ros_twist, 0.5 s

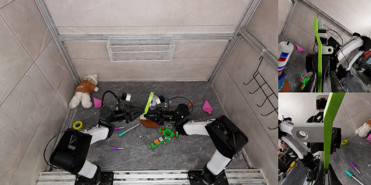R 267 23 235, -1 100 9, 85 6 -52, 5. L 277 50 267, 13 -98 13, -85 -5 53, 24. Camera -122 67 897, 64 -1 -77, -1 -100 0

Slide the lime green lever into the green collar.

right_twist: {linear: {x: 0.000, y: 0.000, z: 0.001}, angular: {x: 0.00, y: -0.01, z: 0.00}}
right_gripper: {position: 0.000}
left_twist: {linear: {x: 0.003, y: -0.024, z: 0.003}, angular: {x: 0.00, y: 0.00, z: -0.01}}
left_gripper: {position: 0.024}
